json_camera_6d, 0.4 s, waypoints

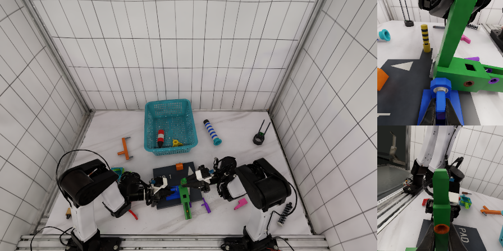R -15 229 772, -98 16 -14, -21 -87 44, 14. L -76 288 853, 94 4 34, 20 74 -64, 10. Camera 886, 0 -65 -76
{"right": {"position": [-0.015, 0.229, 0.772], "rotation": [0.048, -0.461, -0.886, -0.205, -0.873, 0.443], "gripper": 0.014}, "left": {"position": [-0.076, 0.288, 0.853], "rotation": [0.275, -0.666, -0.693, 0.200, 0.745, -0.637], "gripper": 0.010}}

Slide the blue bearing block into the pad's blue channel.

{"right": {"position": [-0.013, 0.236, 0.769], "rotation": [0.062, -0.389, -0.919, -0.201, -0.907, 0.371], "gripper": 0.000}, "left": {"position": [-0.070, 0.284, 0.851], "rotation": [0.260, -0.656, -0.709, 0.192, 0.754, -0.628], "gripper": 0.000}}
